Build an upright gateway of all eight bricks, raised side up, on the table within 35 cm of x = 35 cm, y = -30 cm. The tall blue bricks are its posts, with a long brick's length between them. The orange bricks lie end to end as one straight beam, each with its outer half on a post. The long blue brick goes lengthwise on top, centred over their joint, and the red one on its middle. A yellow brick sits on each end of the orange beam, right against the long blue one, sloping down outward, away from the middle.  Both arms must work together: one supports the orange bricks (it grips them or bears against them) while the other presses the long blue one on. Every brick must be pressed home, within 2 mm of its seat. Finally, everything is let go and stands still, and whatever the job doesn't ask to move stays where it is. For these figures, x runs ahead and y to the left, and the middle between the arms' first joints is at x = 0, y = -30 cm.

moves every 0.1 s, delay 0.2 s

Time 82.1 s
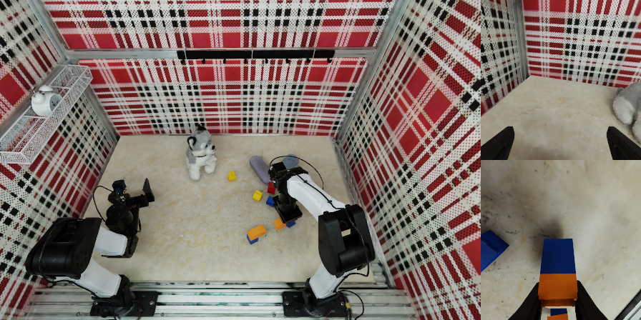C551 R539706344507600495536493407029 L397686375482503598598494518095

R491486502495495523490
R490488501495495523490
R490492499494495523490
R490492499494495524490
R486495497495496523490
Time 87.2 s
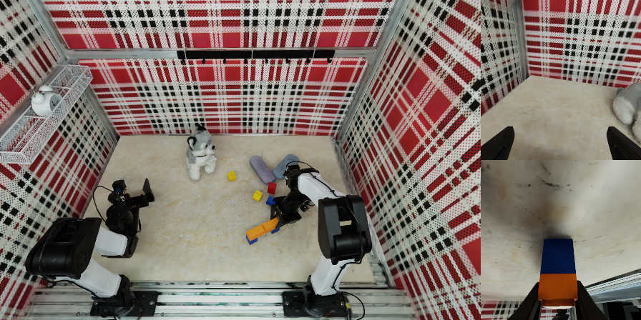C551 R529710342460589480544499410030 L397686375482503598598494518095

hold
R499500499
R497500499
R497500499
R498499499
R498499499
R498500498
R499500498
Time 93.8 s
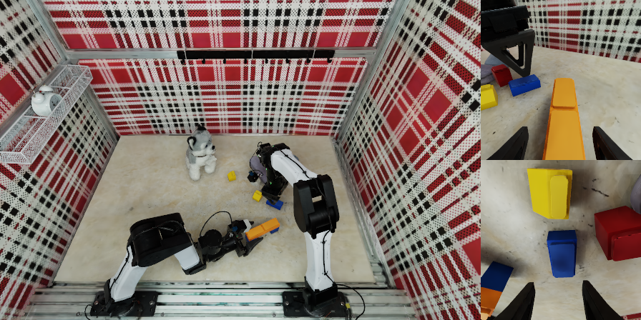C551 R533709368514599490553502585046 L513709335588514545546499411066

R500503503
R500503503
R500503503
R499502503
R499501503
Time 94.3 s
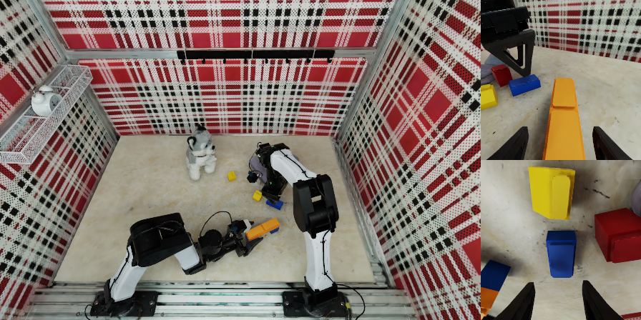C551 R533709368515598490550501587046 L513709335588514545546499411066

hold
hold
hold
hold
R500507499 L503502501500500500484
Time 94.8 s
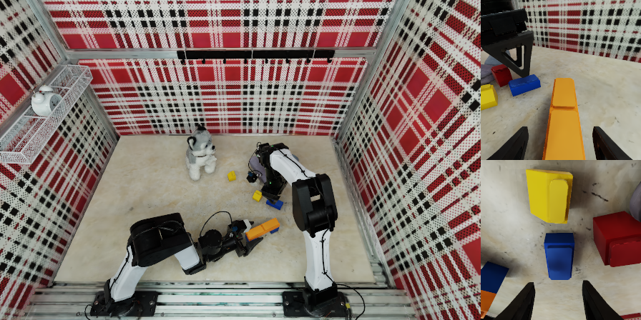C551 R533710369515598490549501587046 L513709335588514545546499411066

R500513499500499499500 L506503502500500500484
R500514498 L507503502500500500491
R501517495 L507502502
R502516495 L505502502
R502516495 L505503502
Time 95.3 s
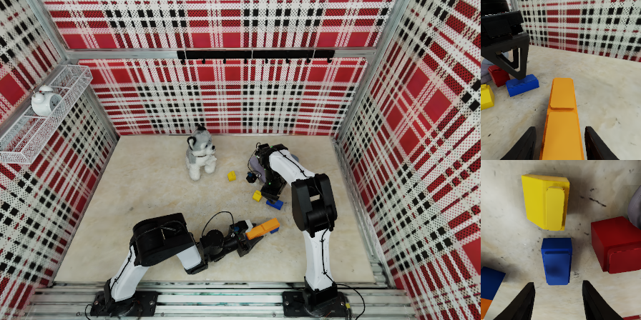C551 R532712369515598491549500587046 L515710336588514545545499411051

R502515496 L504504502
R502513496 L503503502
R502513496 L502503502
R502513495 L500502502
R502513495 L500503502
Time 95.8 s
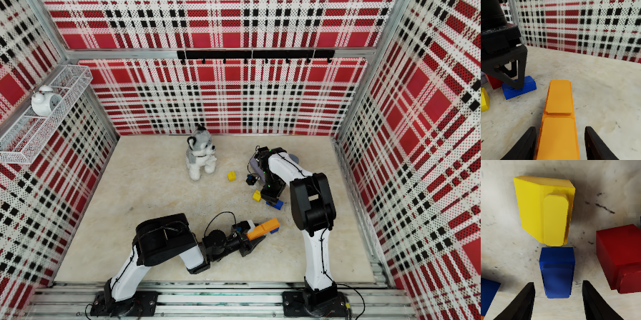C551 R532715369516598492549500587046 L517710336589513544545499411051

R502511494 L500503502
R502508495 L500503502
R503506494 L500503502
R503506494 L499502502
R503506494 L499502501
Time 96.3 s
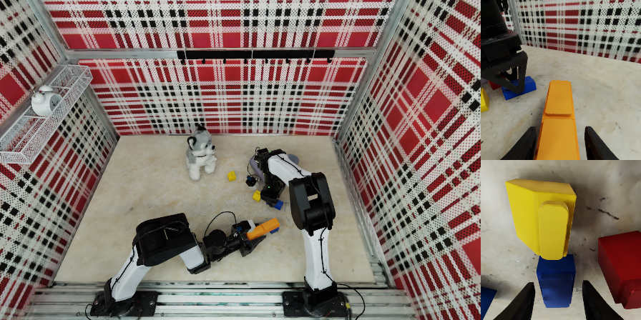C551 R532718370515598492549500587046 L517710336589513544545499411051

R503505494
R502504495
R501502497
R501502498
hold
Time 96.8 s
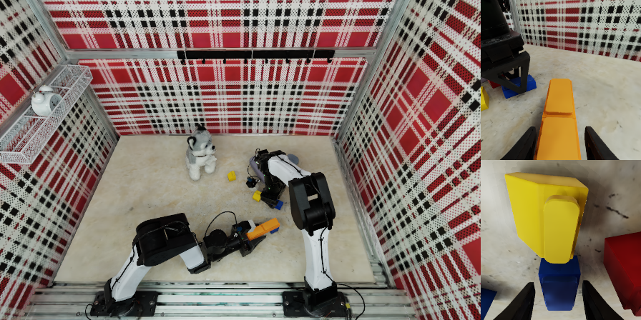C551 R533719368516598491548501587046 L517711336588514544545499411051

hold
hold
hold
R500500500500501500460
R500500500500501500460
R500500500500501500470
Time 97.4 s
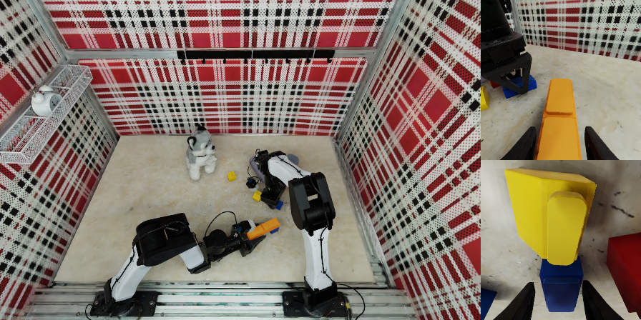C551 R533719368516598490548501587038 L517711336588514545545499411051

R500500500500500500470
R500500500500500500470
R500488500501500501490 L501499501501501500500
R500477500 L503498503
R500463499503502501490 L503498503
R499448500505503502490 L502498503
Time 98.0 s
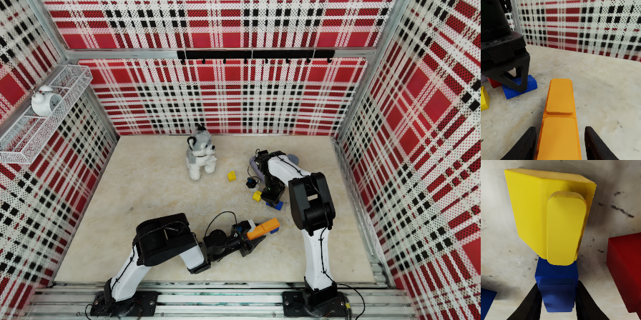C551 R533719368516598490548501587031 L517711336588514545545499411051

R499438501508504503490 L501500502
R499446501508504503490
R498452495507511503490
R498458489506518504490 L500500502
R497465486506524504490
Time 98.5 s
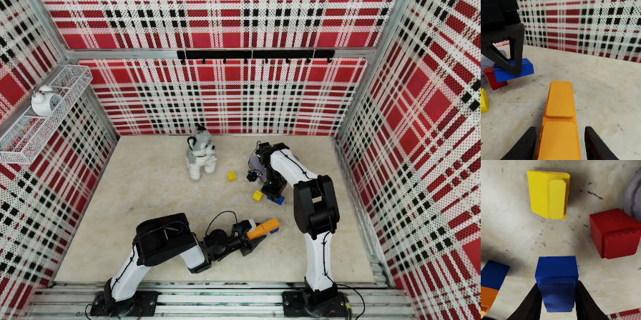C551 R533707368515599493551498586031 L517710336588514545545499411051

R495468487507527505490
R494475486506529505490
R493483483504529505490
R493488482503530505490
R492488483504530505490
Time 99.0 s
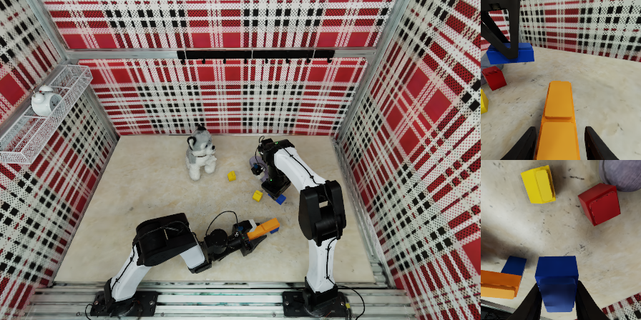C551 R533700365512599494573495569031 L518710336589514544545500410051

R492486485505530505490
R492485487506530506490
R491486489506530506490
R491487489506530506490
R491487490506530505490
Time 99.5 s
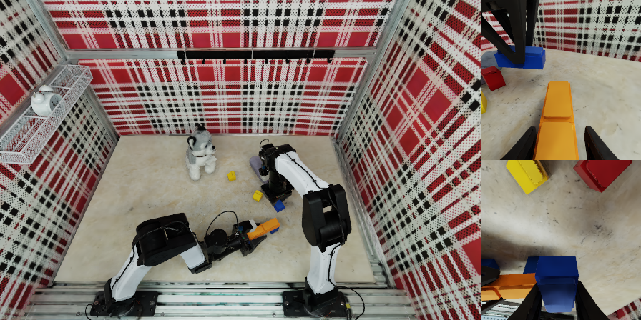C551 R532700358508599490592496540031 L518710336589514544544500410051

R491487489505530505490
R491487490505531505490
R491488490505531505490
R491488489504531505490
R491488489504530505490
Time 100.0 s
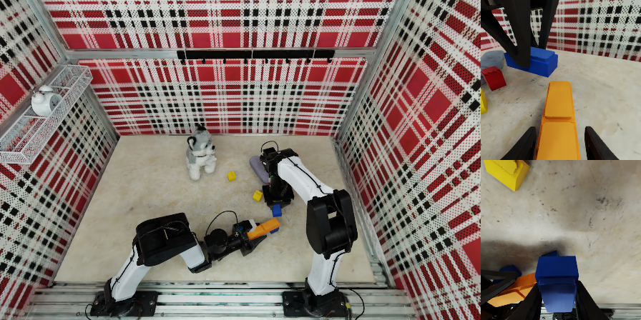C551 R530700352503599489600498505031 L518710336589514544544500410051

R491488490504530505490
R492488490504530505490
R492488490503530504490
R492489490503530504490
R492489490502530504490
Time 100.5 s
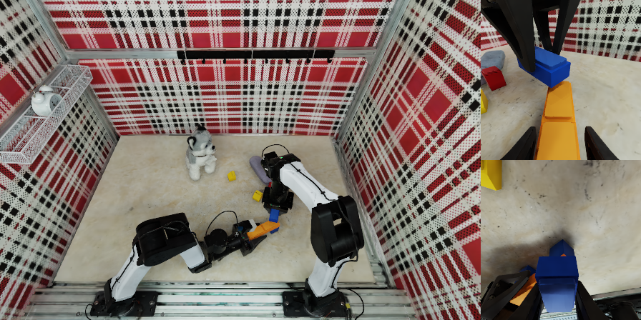C551 R528700347497599489595499470031 L518710336589514544544500410051

R492490489502530504490
R492489490502531504490
R492489489501531504490
R492490489501530504490
R492491489501530504490
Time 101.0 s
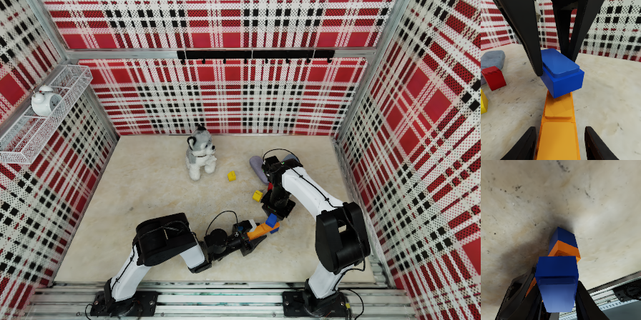C551 R527699342493599488579499439031 L518710336589514544544500410051

R490493489500529504490
R489494490500528504490
R487496494501522503490
R488497496502516503490
R488497499503511503490
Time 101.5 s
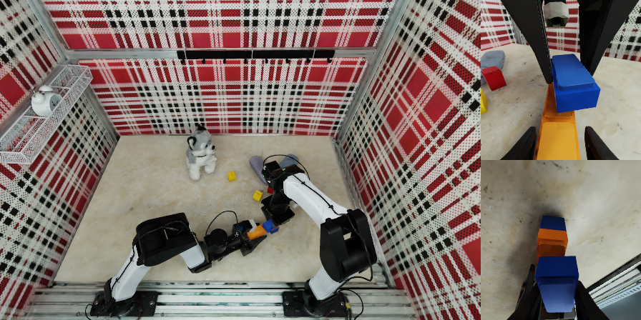C551 R524700337488598487555496416031 L518710336589514544544500410051

R490497500504508503490
R490497501504505503490
R490497502504503503490
R491496502504502503490
R494496502504502502490
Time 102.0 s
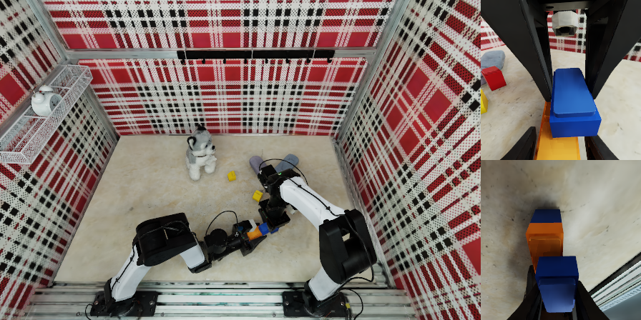C551 R521702336486598488545495411031 L518710336589514544544500410051

R496495501503501502490
R497494501503501502490
R497494501503501502490
R498494501503501502490
R498494501503500502490
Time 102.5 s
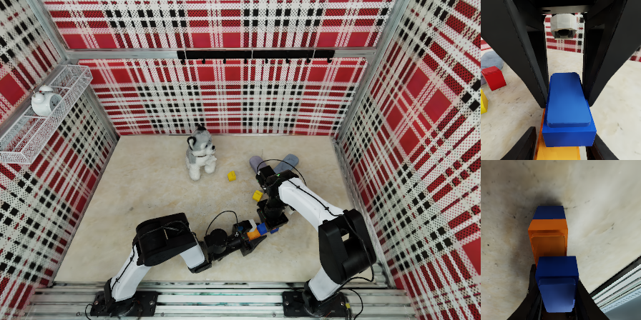C551 R520703336486598489544496410031 L518710336589514544544500410051

R498494501
R499496500
hold
hold
hold
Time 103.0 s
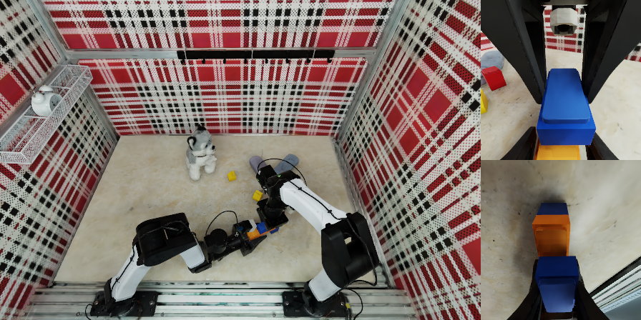C551 R519701336484598491544499410031 L518710336589514544544500410051

hold
L500500501500499500500
L500499503
L500499503
L500499502
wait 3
R497501501500501500490
R494502501
R491503501500502499490
R493504501 L500500501500499500494
R496505502 L500499501500499500494
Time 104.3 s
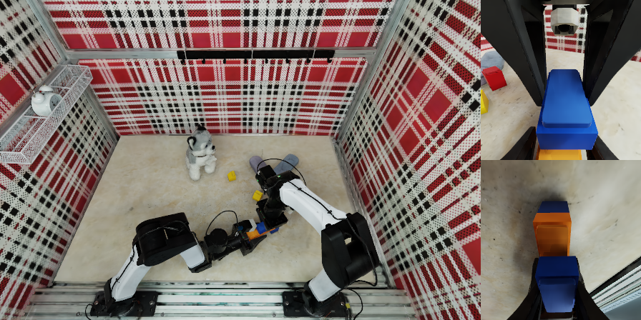C551 R519701336484598492544500410031 L518710337589514544544500410051

R500507503 L500499500500499500494
R501509502
R501509501 L501499499500500499494
R501508501 L501499499
R501506502 L501498499
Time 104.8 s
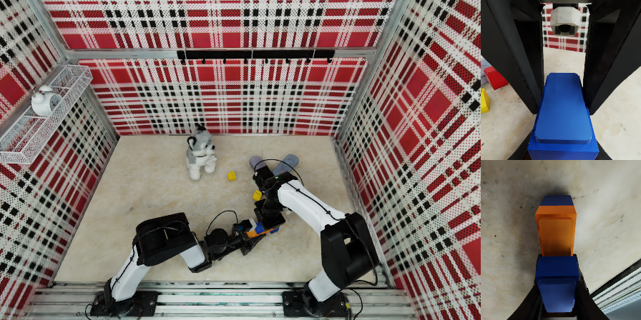C551 R517702336483598493543501410031 L517711337588515545545500411041

R501506502 L501498499
R501506501
R501506501
R501506501
R501504501
R501502501
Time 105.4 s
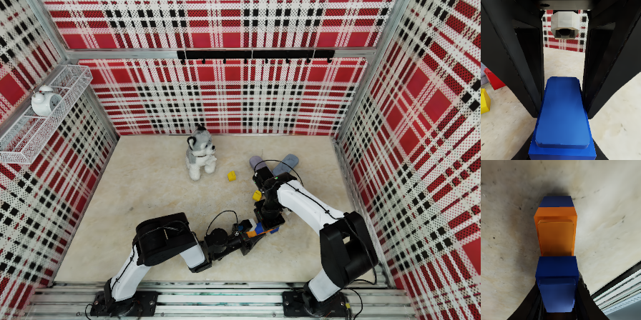C551 R517703336483598492543500410031 L517711337588514545546500411038

hold
hold
L500500500500500500490
L500500500500500500490
L500501500500500500494
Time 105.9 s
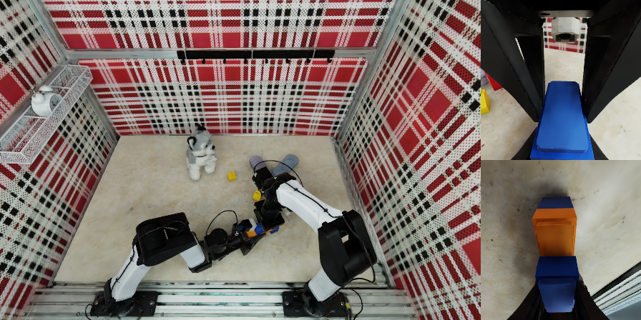C551 R517703336484598492542499409031 L518710337588514545545500411036

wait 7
R504500501
R507500503
R509500504
R511499504
R512499505
R512499505
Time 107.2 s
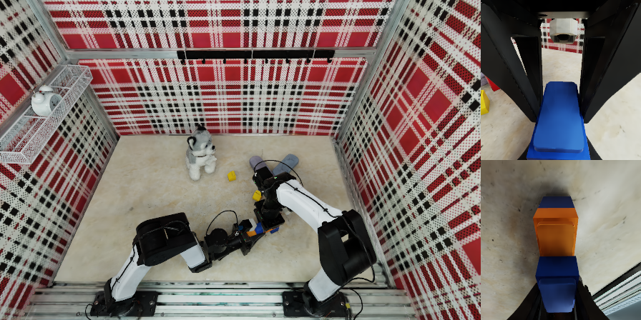C551 R517704337483598492543500410031 L518710337588513545545500411031

R512500505 L498501499
R512500504 L498501499
R512500504501501497490 L498501499
R512500504501501497490 L499501499
R512500504501501497490 L499502499
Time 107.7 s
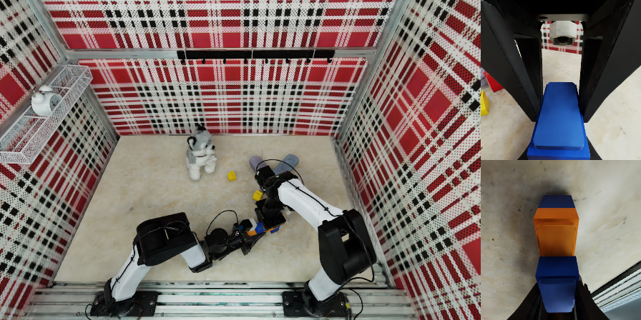C551 R517703337481598490543500410031 L518710337588513545545500411031

R511500504501501497490 L499501499
R511500504501501496490 L499501499
R511500504502501496490 L499502499
R511500504502501496490 L499502499
R511500504502501496490 L498501499
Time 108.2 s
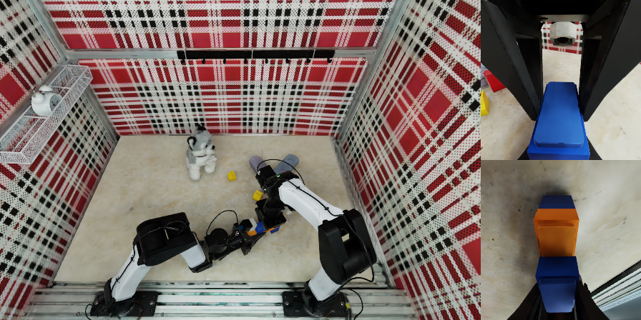C551 R518703337480597490543499410031 L518710337588513545545500411031

R511500504502501496490 L498502499
R511500504502501496490 L499502499
R511500504502501496490 L499501499
R511500504502501496490
R514513498499501491490
R518527492496501485490
R520533490495501483490
R526541487492500479490
R534550484490500476490
R534547485491500476490
R533545485492500477490 L500500500500500501507
R528544483491500480490
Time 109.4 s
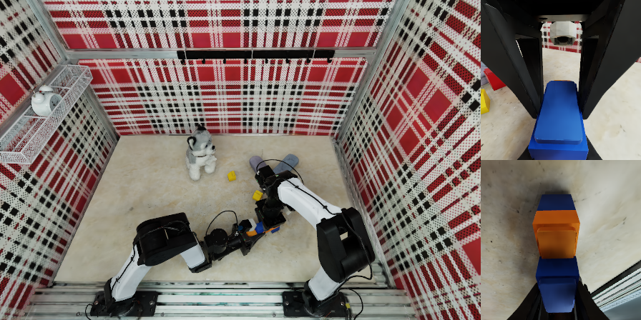C551 R517704337481598489543498410031 L518710337588514545545499411031

R524543481490500483490
R524542482490500483490
R523541481490501484490 L501497501
R526541482490501483490 L501497501
R528541483491501482490 L501497501
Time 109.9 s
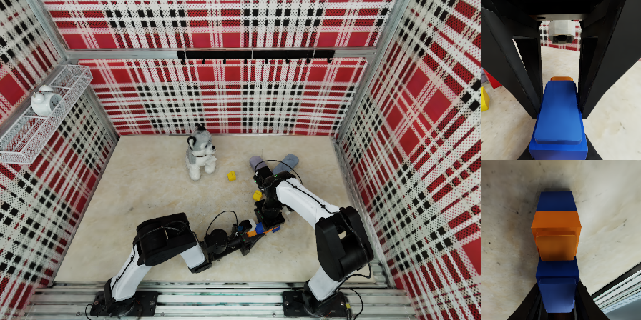C551 R517705337483598489544497410031 L517711337588515545545499411031

R528541483491501482490 L501497501
R528541483491501482490 L501497501
R521529488494501487490 L501497501
R514517493498501491490 L501497501
R507506498501501496490 L501497501
R501497502503501500490 L501497500
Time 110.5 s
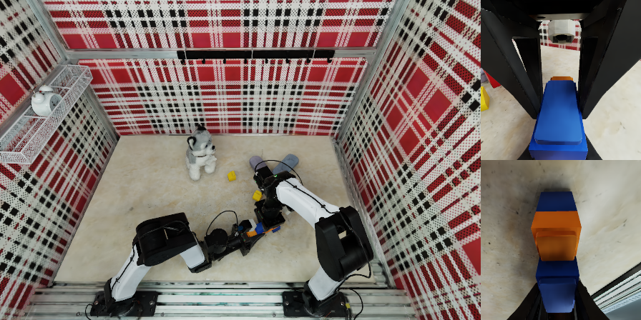C551 R517705337483598489544497410031 L517711337588515545545499411031

R501498501503501499490 L502497500
R502499501503501499490 L501497500
R502499501503501499490 L501497501
R502499501503501499490 L501497501
R502499501 L501497501
R502499501 L501497501
R502499501 L501497501
R502499501 L501497500
R502499501 L501498500
R502499501 L501498501
R502499501 L501498501
R502499501 L501498501
L501498500
L501498500
L501498500
L501498500
L500498501
L500498501
L500498500
L501498500
L501498500
L500498500
L501498500
L500498500
L500498501
R507511494498501495490 L502489501502500496500
R511520489495501493490 L504482501503500493500
R512523487493501492490 L504480502504500493500
R515530483491501490490 L505475503504500491500
R518535481489501488490 L505471503505500490500
R520539478488501487490 L506468503506500489500
R519537480489501487490 L506468503506500489500
R519536480489501487490 L506468503506500489500
R519536480489501487490 L506468503506500489500
R520536481489501487490 L508466504506500488500
R521535481489501487490 L509464506506500487500
R521535481489501488490 L511462507507500487500
R522535482489501488490 L513460507507500486500
R522535482489501488490 L513460506507500486500
R521535481489501488490 L513459506507500485500
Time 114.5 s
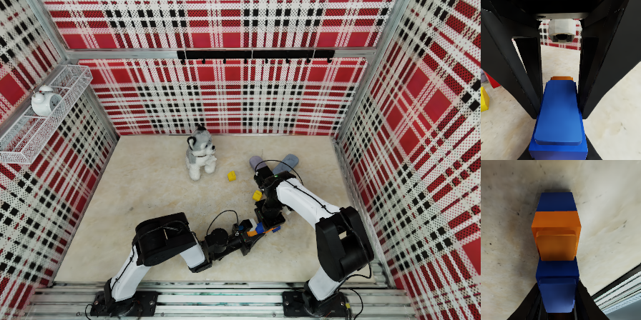C551 R518705337483598489544498410031 L518711337588516545546500411031

R520535481489501488490 L512458506508500485500
R520535481489501488490 L512457507508500485500
R521535481489501489490 L512458507508500485500
R521535481489501489490 L513458507508500485500
R520535481489501489490 L513457506508500484500
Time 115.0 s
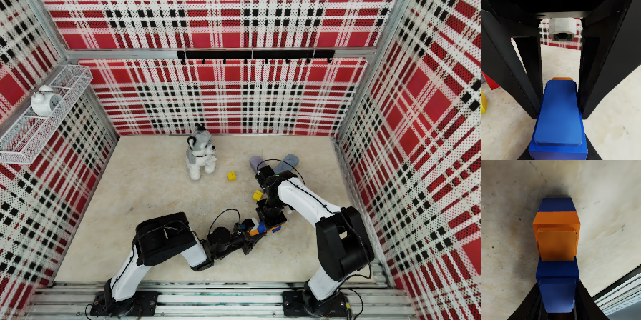C551 R519705338484598490543498410031 L519711338588517545546500411031

R520535481488501489490 L512457506508500484500
R519536480488501489490 L511458506508500484500
R518536480488500489490 L510458506508500485500
R518535480488500489490 L510458506508500485500
R517535479488501489490 L509458505507500485500
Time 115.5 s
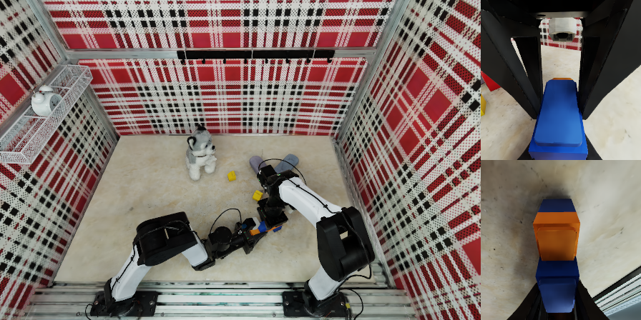C551 R520705338484598490543498410031 L520711338588516545546500411031

R516535479488501489490 L508458504507500485500
R515535478488500489490 L507458503508500485500
R514536478488500490490 L506459503508500485500
R514535478488501490490 L505458503508500485500
R514535478488501490490 L505458503508500485500
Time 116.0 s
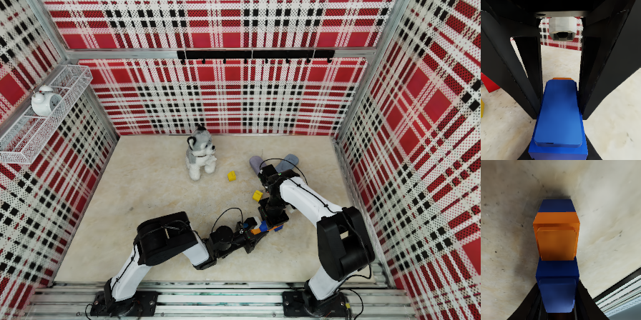C551 R521705339485598490543498410031 L521711339588517545546500411031

R514526485492500491490 L506461503507500486505
R514517493496500493490 L506464504506500487500
R513517492496500493490 L506464503506500487500
R509515492496500495490 L505464503507500487500
R504509494498500497490 L503464502507500487500
R504507494498500498490 L503463502507500486500
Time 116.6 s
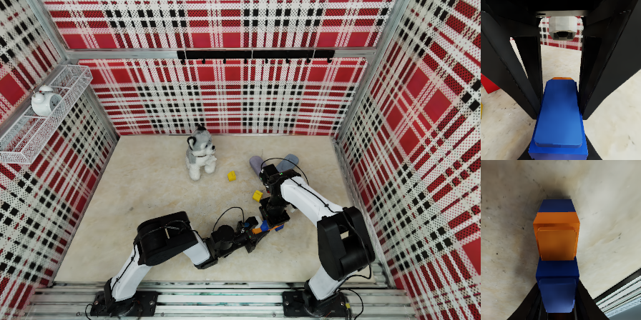C551 R522705339485598491543498410031 L522711339588517545546500411031

R503505495498500500490 L504462502507500486500
R504505495497500501490 L504461502507500486500
R503505495496500502490 L504461502507500486500
R502506495495500502490 L503461502507500486500
R502506495495501502490 L502461501507500486500
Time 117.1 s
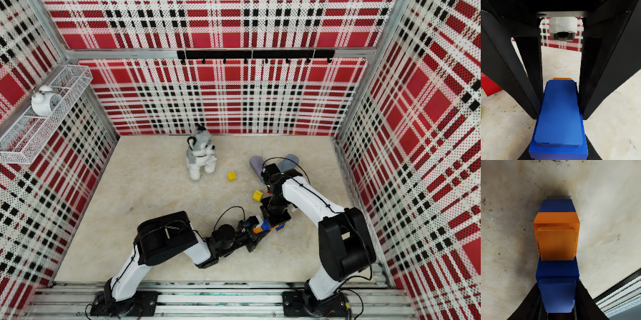C551 R523704340484598491543499410031 L523711340588517545546500411031

R502507495495501503490 L502462501507500486500
R502507495495501503490 L501462501507500486500
R502507495495501503490 L501462501507500485500
R502507496495500503490 L501461501507500485500
R502507496495500503490 L502461501507500485500
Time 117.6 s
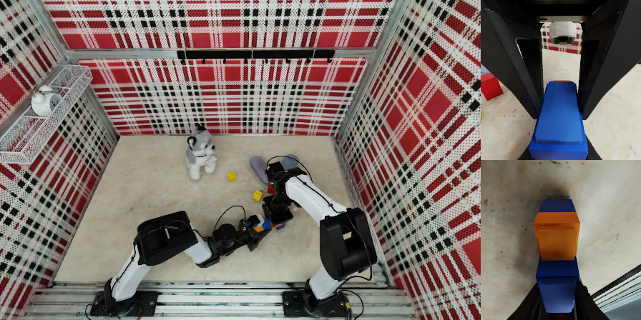C551 R524703340480597490543499410031 L524709340588515545545500411031

R501508496495500503490 L501461501507500485500
R502511495494500500490 L500462501506500485500
R503515494494500498490 L500464500506500486500
R505517493494500496490 L500464500506500486500
R506519493495500495490 L500464500506500486500
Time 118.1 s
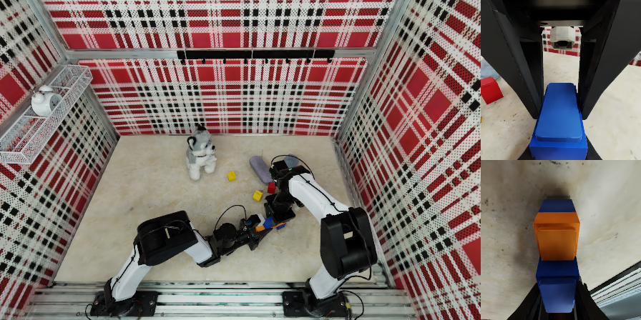C551 R525702341476596488543499410031 L524708340588514545545500411031

R508521492494500494490 L500463500507500486500
R508521492495500494490 L500463500507500486500
R508520492495500494490 L500462500507500485500
R508519492495500494490 L500461501508499485500
R508518492495500494490 L500461501508499485500
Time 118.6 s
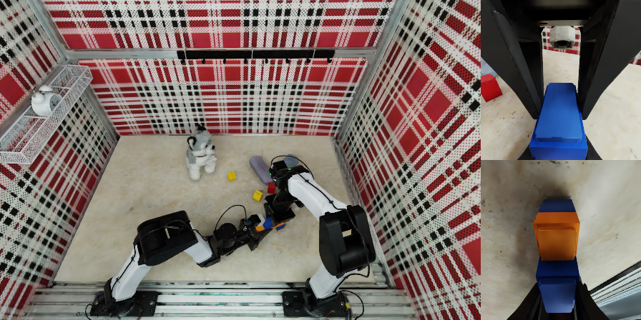C551 R525703341476596487543498410031 L524709340588515545545500411031

R508518492495500494490 L500461501508500485500
R508518492495500494490 L500460501508500485500
R508518492495500494490 L500461500508500485500
R508518492495500494490 L500461500508500485500
R507512495497500495490 L500471500506500489500
R507506498498500496490 L500481500504500492500
R504501499499500498490 L500491500502500496500
R500496500500500500490 L500501500500500500500
R500498500 L500502500500500500536
L500503500500500501536
R498499499 L497515499498500505521
R493497497499500504490 L492558496491500517500
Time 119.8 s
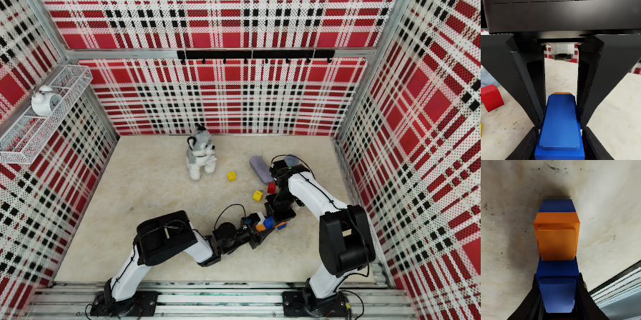C551 R526703341479597487543497410031 L526699341589503545545500411055

R492497497499500504490 L492567495490500519500
R492497497499500504490 L492567495490500519500
R493497497499500504490 L491565495490500519500
R495498498500500503490 L491563495490501519500
R495499498 L487551493490501519500
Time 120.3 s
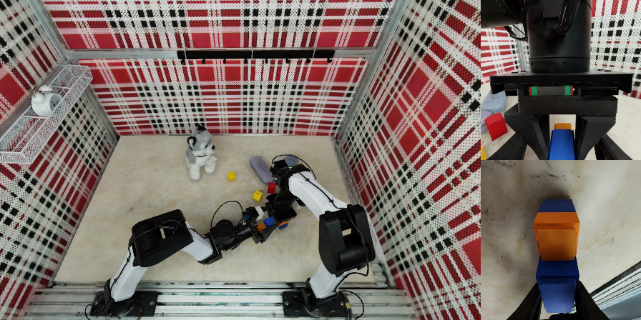C551 R527703341479597487543497410031 L526692342589495546546500411067

R495500498502500500490 L484532491491500516500
R496501499 L480512487492500514500
R496500500503500498490 L477492487494500511500
R496500500504500498490 L475481487495500509500
R497500500503500498490 L482496491495500510500
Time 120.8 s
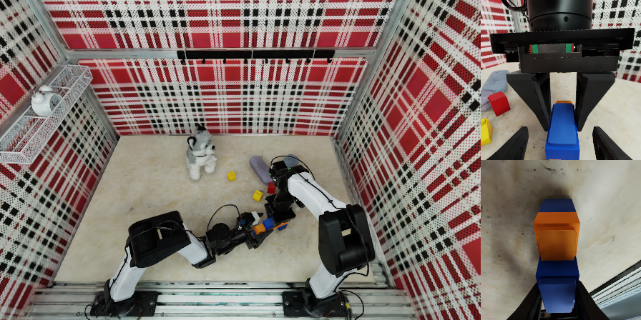C551 R526704341479597486542496409031 L521697339589504546546500411067

R497500500503500498490 L477512488493500513500
R497500500503500499490 L471524484492500515500
R497500500504499498490 L462524480492500515500
R497500500503499499490 L472518485493500512500
R498500500503499499490 L473521486494500511500
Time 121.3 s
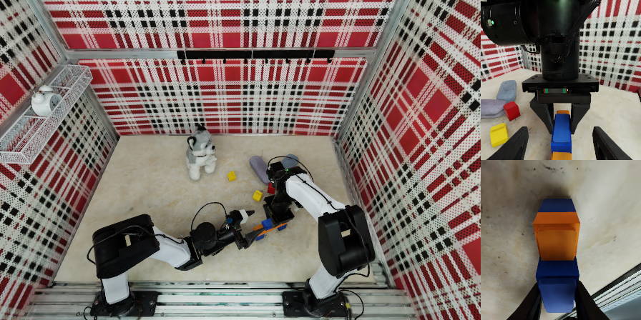C551 R525704340482598488542497409031 L511685334589502546546500411067

R498500501503499499490 L474530486494500512500
R497500500503499499490 L470537484493500513500
R497500500503499499490 L474530487494500510500
R497501500503500499490 L479522490496500508500
R498500501 L487519493496500507500
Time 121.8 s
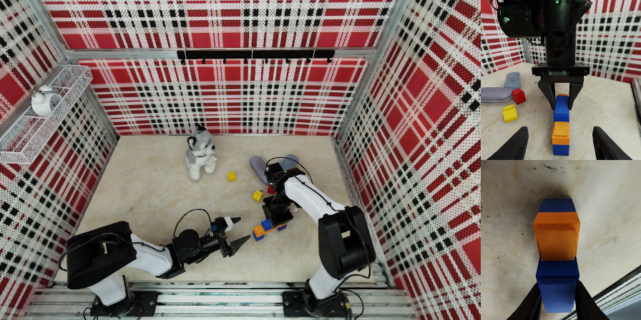C551 R524704340483598489542497409031 L500686328589506545545500411067

L489519494496500507500
L489520494496500508500
L488521493495500508500
L488521493495500508500
L489521494495500508500
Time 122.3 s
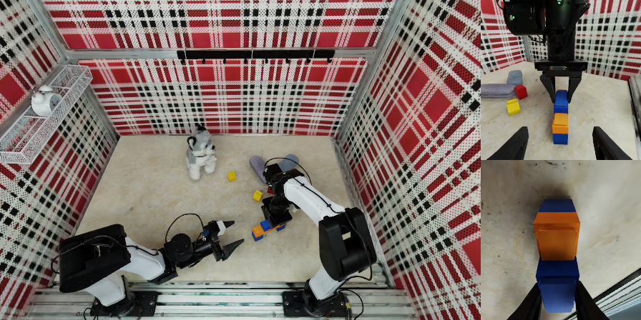C551 R524705340483598491542499409031 L495687326589505545545500411067

L489523494495500509500
L490522495495500509500
L492522496495500509500
L495522497495500509500
L496523498495500509500
